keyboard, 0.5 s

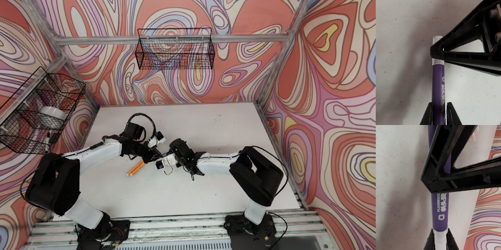R -82 720 410, -45 64 62, -30 -76 57, 13. L -146 714 379, 65 75 13, 50 -29 -82, 14. Camera 792, -1 78 63, 100 1 0

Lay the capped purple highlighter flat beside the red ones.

R> a3 s2 x13 L> x14
